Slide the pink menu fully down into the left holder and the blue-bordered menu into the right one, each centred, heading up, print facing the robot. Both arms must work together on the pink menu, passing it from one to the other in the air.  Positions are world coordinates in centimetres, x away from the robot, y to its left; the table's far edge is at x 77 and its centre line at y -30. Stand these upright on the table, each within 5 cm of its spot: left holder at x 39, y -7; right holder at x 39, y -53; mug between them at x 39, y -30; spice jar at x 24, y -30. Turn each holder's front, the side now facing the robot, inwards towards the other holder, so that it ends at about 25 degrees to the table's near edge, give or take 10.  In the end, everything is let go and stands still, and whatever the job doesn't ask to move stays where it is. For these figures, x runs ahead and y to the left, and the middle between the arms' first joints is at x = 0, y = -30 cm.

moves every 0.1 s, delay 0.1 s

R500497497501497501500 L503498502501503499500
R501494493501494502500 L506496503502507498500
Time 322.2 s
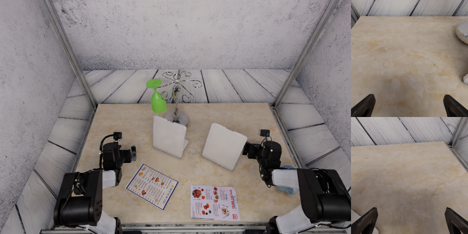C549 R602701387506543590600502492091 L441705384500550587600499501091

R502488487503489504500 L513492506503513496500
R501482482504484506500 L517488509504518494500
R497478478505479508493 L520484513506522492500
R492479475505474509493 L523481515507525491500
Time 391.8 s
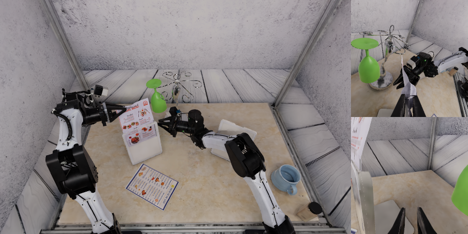C549 R483685405403506525525501597018 L453644390592509539540468414008

L505501491503500502492
L505501492503500502492
L504498493503500502492
L504495494503500502492
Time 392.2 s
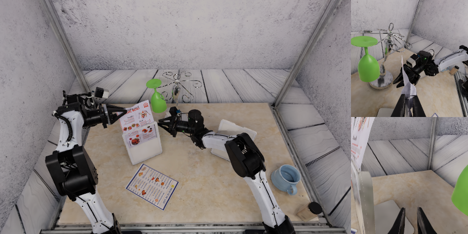C549 R483685405403506525525501597018 L453646389592509539540469414008

L504493494503500501492
L504494494
L504493494
L504493494
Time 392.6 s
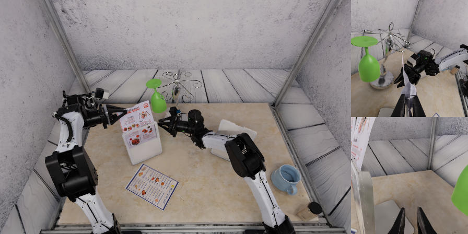C549 R483685405403506525525501597018 L453646389591509539540470413008

L504493495
L503496497
hold
L500502500
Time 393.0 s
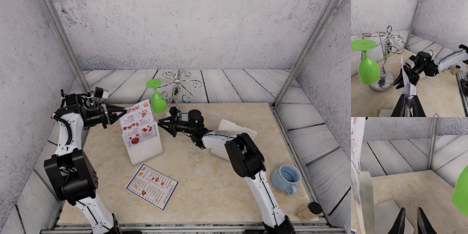C549 R483685405403506525525501597018 L454644388591509540541473413008

L500503500
L500502500
L500502500
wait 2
L501504499500501501492
L502506498501501502492
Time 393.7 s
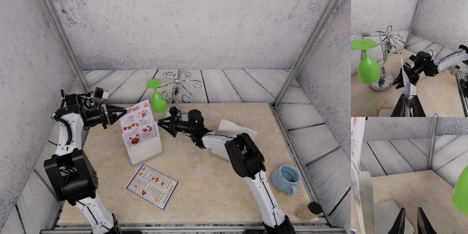C549 R483685405403506525525501597018 L454644388591509540541472413008

L501509498502502502492
L500510499502501502492
L500513500
L501514499
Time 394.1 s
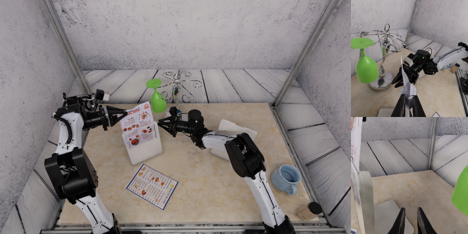C549 R483685405403506525525501597018 L454645386592509539540474412008

L501517499501500501492
L500515499502500502492
L501514498504500503492
L501513497505500503492
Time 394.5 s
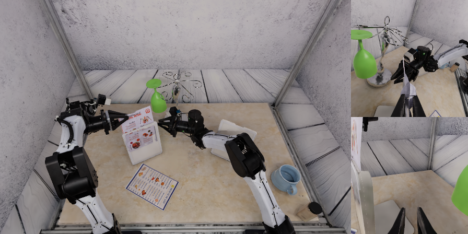C549 R483685405403506525525501597018 L455651386592509538539471413008

L502517496505500503492
L502516497506500503492
L501514498506500504492
L501511499506500503492
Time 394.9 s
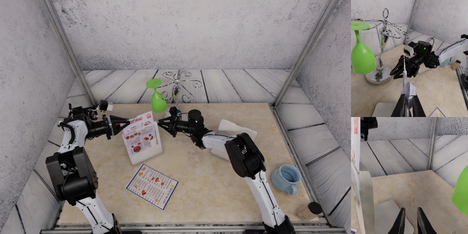C549 R483685405403506525525501597018 L455658384592509538539472412008

L501506500505500503492
L501506499504500503492
L501504500503500502492
L501505499503500502492
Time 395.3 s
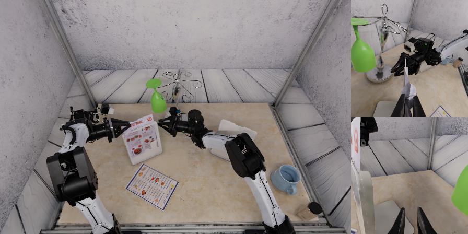C549 R483685405403506525525501597018 L455661384592509538539475412008

L501507499
L501506499
L501506499
L501504499
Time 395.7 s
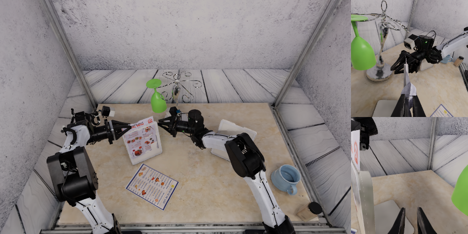C549 R483685405403506525525501597018 L456664383592509538539476411008

hold
hold
L501498500
L501497500
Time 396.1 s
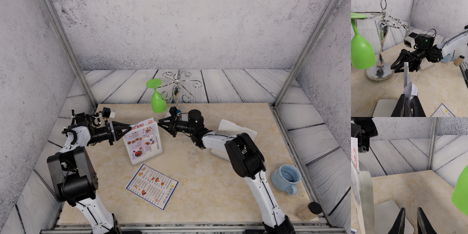C549 R483685405403506525525501597018 L456665383592509538540477411008

L501498500
hold
hold
hold
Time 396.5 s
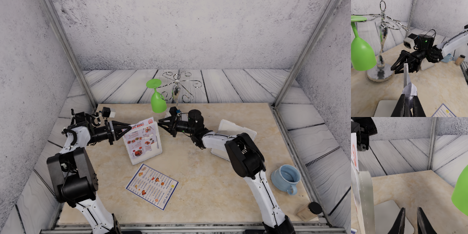C549 R483685405403506525525501597018 L456664383592509539540478411008

hold
hold
R505498498500503500500 L499500499499499501515
R511497496500507500500 L498498499499499501515
R521494492499513500500 L486492495499495501514
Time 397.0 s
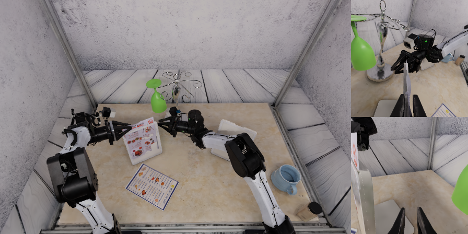C549 R484686405404507526526502597018 L456664383592509539540478411016

R527485490501519501500 L475487492499491500500
R528480487500522501500 L467482488500488500500
R527479485497523500500 L462480486500486500500
R522485480493522499500 L471483484500488500500
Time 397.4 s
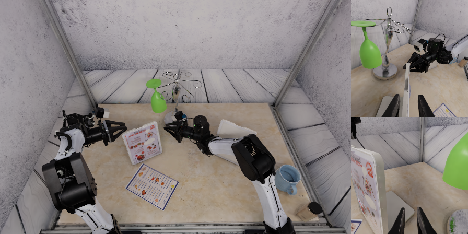C549 R493687400409513540541505591018 L450660380588510546547480414023

R519494477488521498500 L479487482500490499500
R520502476484521496506 L495492476502493499500
R521510476481521495506 L505493472505495500500
R523514475480521494507 L515492470509497501496
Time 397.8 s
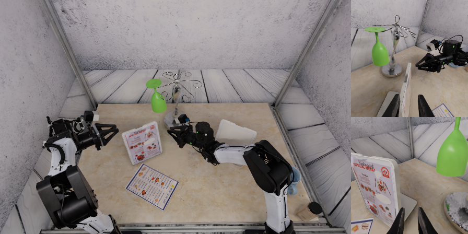C549 R498683391418520554557512582021 L445656372583509555556480419023

R524516475480521493500 L518489471512498502500
R519516483485517494500 L511489483510499502500
R520516483484517494500 L512487484511500501495
R521518480483518494500 L514486482512500501495
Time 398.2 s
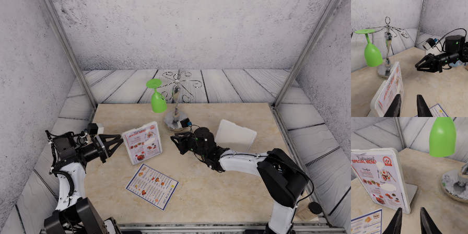C549 R502683383429533562569520569026 L451655362581506558558488420019

R519517482486515495500 L513491484509500501500
R519515478485515495507 L512485486510501502500
R521516477484517494507 L509483490510501502500
R520520471481520492506 L507491492507500501500
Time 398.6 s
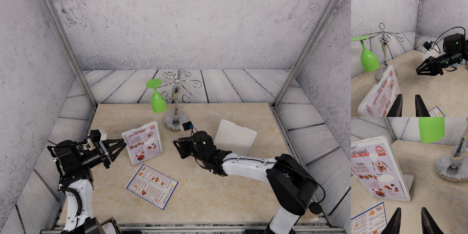C549 R506685377439544565578526556030 L456654356581502558559494419016

R518522467480521492500 L504493496504500501500
R513525467481523491500 L499491501504500501500
R509524470482524491500 L498494503503500501500
R505522471484525492500 L497495503
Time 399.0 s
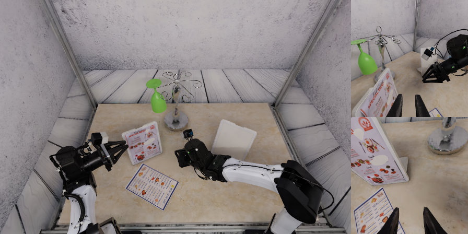C549 R508690366453560564588528538034 L458652353582501558558497418016

R504525472484526491500 L497498504
R505534471483527489500 L497499503
R507538470482527487500 L498499502
R508537469483527487500 L499499501
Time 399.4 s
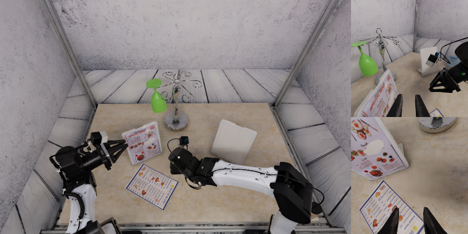C549 R504693356468572562595528516034 L458652354582500558558498418016

R509534468483527487500
R510533467484526487500
R511533466484526486500
R512532466485525485500
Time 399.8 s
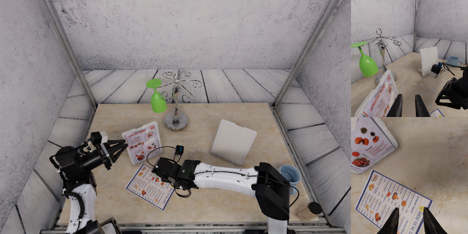C549 R500700346485584553597523491034 L458652354582500558558499418016

R513530469486523486500
R515526473488519487500
R516524475489516488500
R515521478490513489500
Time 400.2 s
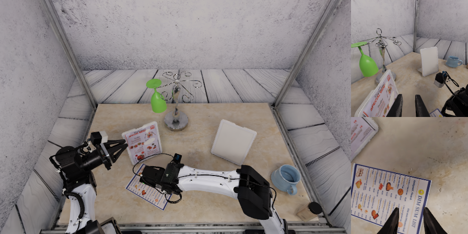C549 R498705338499590544594515470034 L458652354582500558558499418016

R512520480491511489500
R512518482492509490500
R511517484493507490500
R513516487495505490500
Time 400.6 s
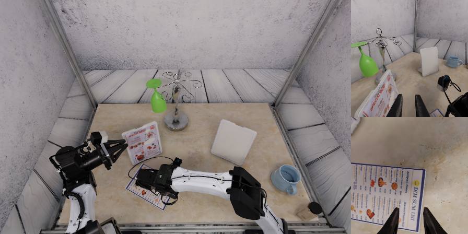C549 R498708334506593537591510460034 L458652354582500558558499418016

R511515488495504490500
R511516487495504490500
R510516486495505491500
R511515488495504491500
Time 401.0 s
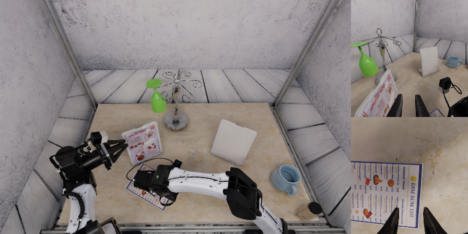C549 R498709332509594533590507456034 L458652354582500558558498418016

R512513491496503491500
R512512493497502491500
R513512495498501491500
R513512495498501492500
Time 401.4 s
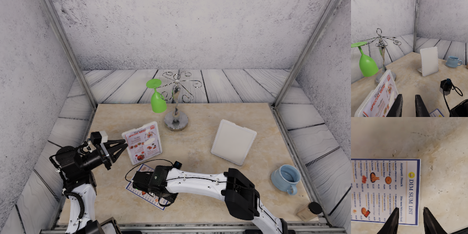C549 R497710331510595531589506454034 L458652354582500558558498418016

R512512495499500492500
R511511496499500493500
R508507497499500494500
R506504498500500496500
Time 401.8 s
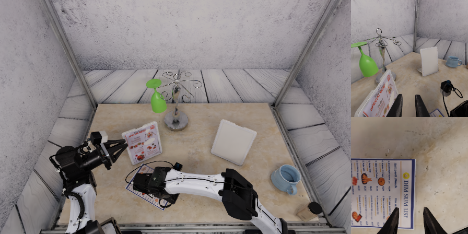C549 R499712329515594530588501453034 L458652354582500558558498418016

R503501500
R500498501
R499498502
R499498502
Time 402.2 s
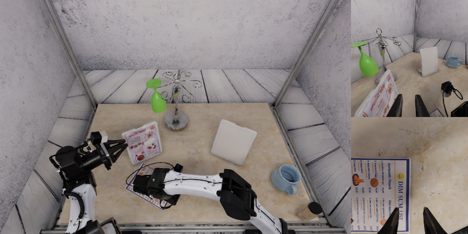C549 R501713329518594529588498453034 L458652354582500558558498418016

R499498502
R499498502
R499498502
R499498501
R499498501
R499498501
R499498500
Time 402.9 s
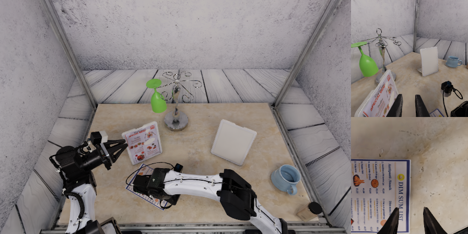C549 R501713329518594530588498453034 L458652354582500558558498418016

R499498500
R499498500
R499499500
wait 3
R498507500
R497516500
R496524500
R499530500
R501530499
R502529499
